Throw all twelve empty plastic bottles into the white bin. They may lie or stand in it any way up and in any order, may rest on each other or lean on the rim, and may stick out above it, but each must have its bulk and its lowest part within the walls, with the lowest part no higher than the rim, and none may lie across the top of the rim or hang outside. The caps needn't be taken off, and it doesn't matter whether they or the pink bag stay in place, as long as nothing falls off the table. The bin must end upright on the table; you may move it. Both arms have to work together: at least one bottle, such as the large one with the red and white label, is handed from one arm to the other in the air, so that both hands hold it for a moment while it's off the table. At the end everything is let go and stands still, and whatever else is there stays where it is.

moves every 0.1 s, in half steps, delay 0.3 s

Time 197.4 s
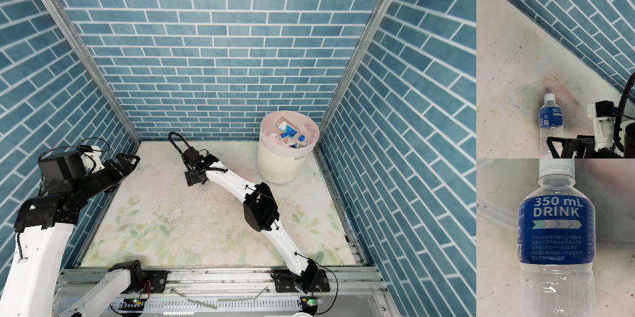C550 R452681373471589535588511546094 L405623339521549584573435520094

R484526529506500505500
R486526525503500505500
R488526521
R493526517
R492522516
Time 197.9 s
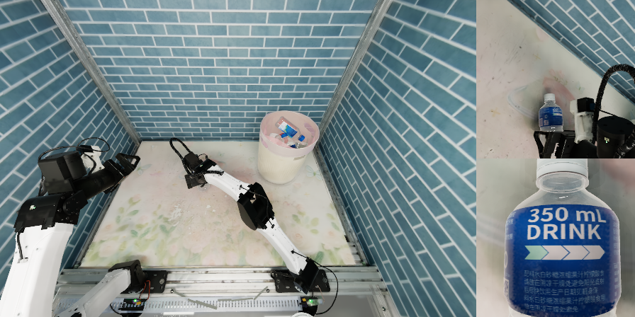C550 R449690376471589536589511545094 L405623339521549584573435520094

R492522516
R490524514
R492522513
R494514512
R494508512
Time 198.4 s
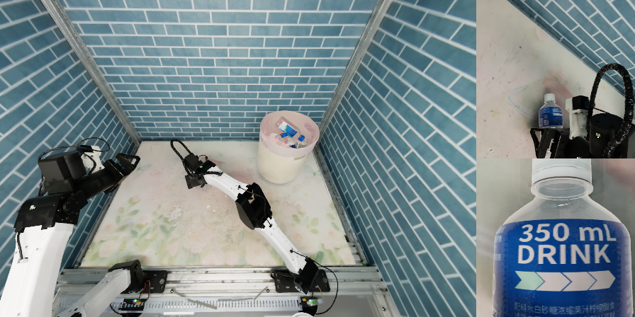C550 R449694377471589536589511545094 L405623339521549584573435520094

R494504512
R494504509
R494506509
R495508506
R498506504
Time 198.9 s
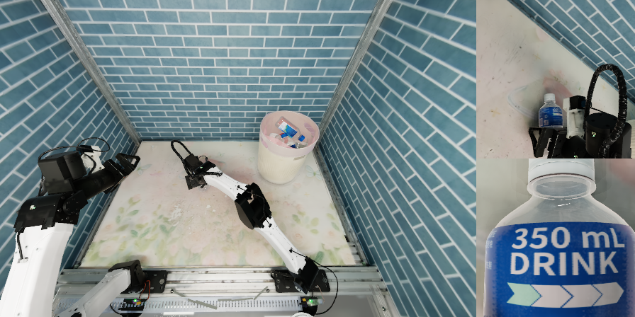C550 R449695378471589536589511545094 L405623339521549584573435520094

R497502500
R499504498
R498504497
R499504496
R500504497
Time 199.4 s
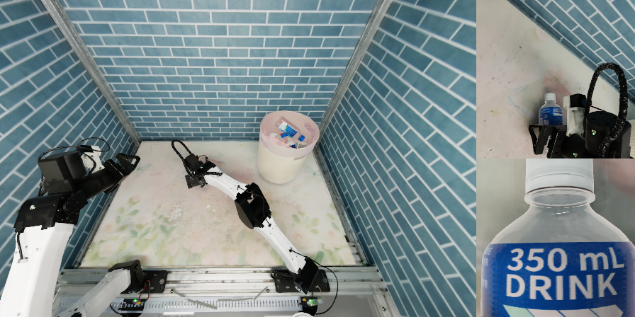C550 R448695379470588537589512545094 L405623339521549584573435520094

R500504497
R500504497
R500504497
R500504497
R500504497
R502504499
R502502499
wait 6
R502502499500500500460
R502502499500500500460
R502502499500500500462
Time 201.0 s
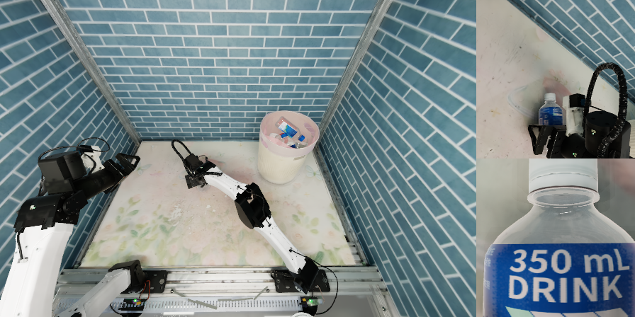C550 R448695379469588536588512545094 L405623339521549584573435520094

R502502499500502500478
R502502499500500500479
R502502499500500500479
hold
hold
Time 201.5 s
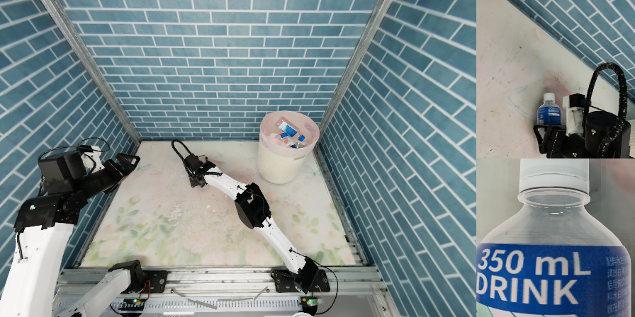C550 R448695379469588536588512545061 L405623339521549584573435520094

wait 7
R515502487494500492490
R528502477490500485490
R558470471487500478490
R583436465485498472490
R601400470489498474490
R608364479498498480490
R576374493505498489490
R568360498512496496490
R566358500515494497490
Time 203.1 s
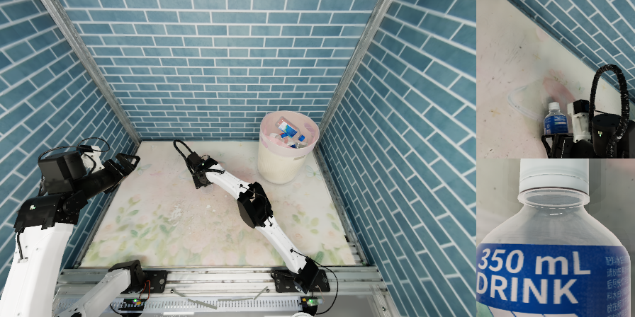C550 R457693375479594528589506546061 L405623339521549584573435520094

R581350496519494496490
R560372499519496499490
R567366501522498499490
R570366502524496500490
R585360496525496497490
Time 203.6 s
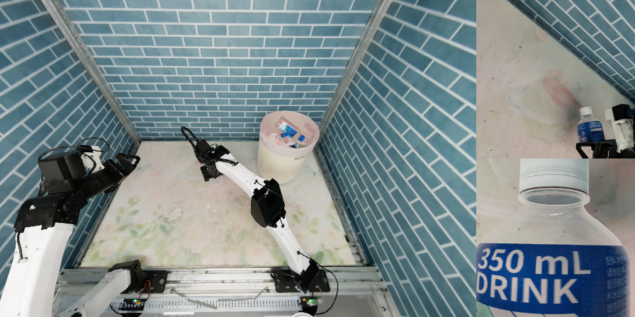C550 R471672374482593531588501548061 L405623339521549584573435520094

R597344495528496497490
R570370499526498499490
R571376493526496499490
R576384490527496496490
R592372488530496494490
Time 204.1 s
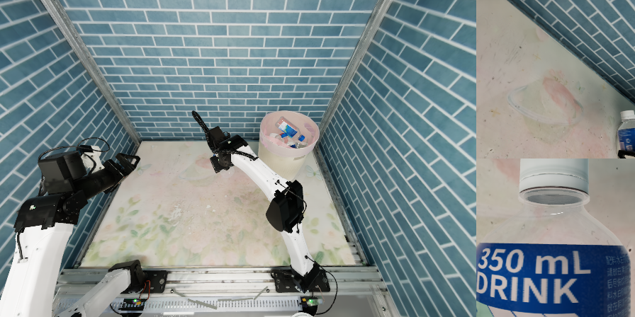C550 R485651375481589541587496549061 L405623339521549584573435520094

R603350493535498494490
R580376495531498495490
R577382492530498494490
R581386496529498489490
R596370498534498486490
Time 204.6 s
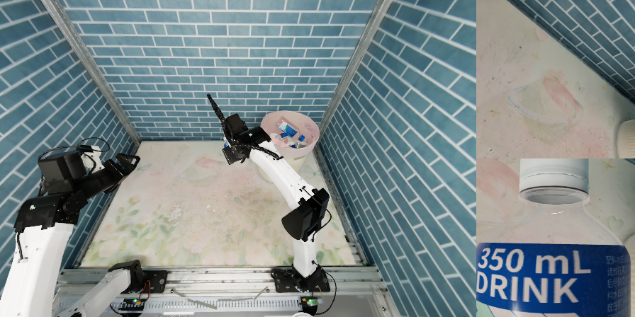C550 R499632375482583552586488550061 L405623339521549584573435520094

R579380498530500491490
R587372502535500490490
R592370505537500486490
R596384518533502484490
R599394525533504484490
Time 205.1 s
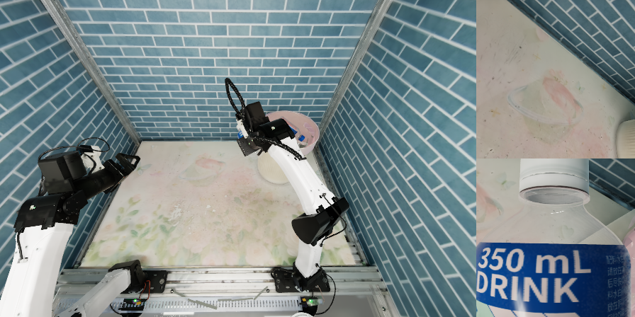C550 R512620377487578561584476549061 L405623339521549584573435520094

R590408527528502485490
R557442518520500486490
R551456527517500490490
R552470539516500491490
R560472553516500491490
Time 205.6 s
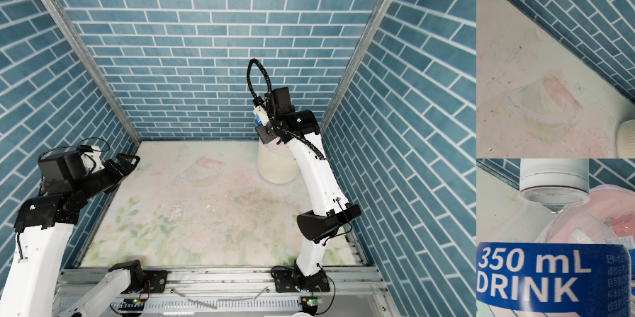C550 R528607382494571570582464543061 L405623339521549584573435520094

R547468545517500496490
R533468540518498497490
R525466531517496500490
R523466533518496502490
R527474535516498501490
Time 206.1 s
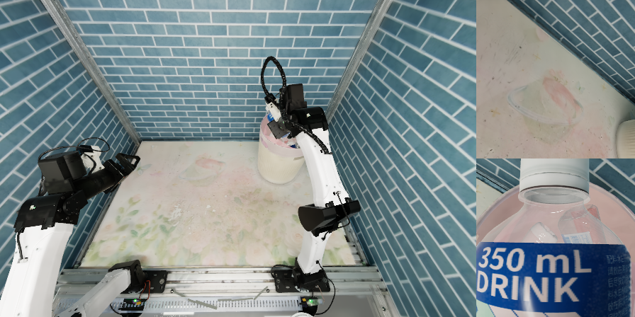C550 R541609390502570571581457540061 L405623339521549584573435520094

R522474531516498501490
R513474525516498501490
R508470519516498501490
R507472517514498502490
R509476516512498504490
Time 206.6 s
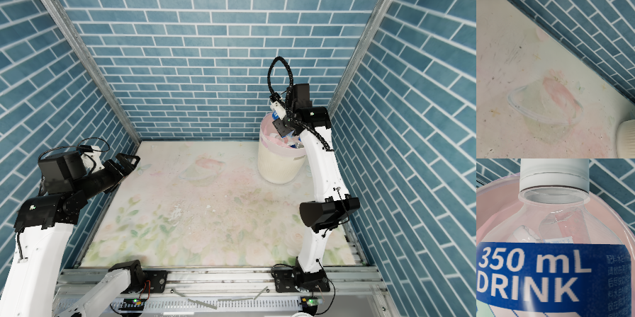C550 R546610395503569572580455540061 L405623339521549584573435520094

R510478517511498502490
R510480517511500502490
R505478514511498502490
R500474510512498504490
R497472507512498504490
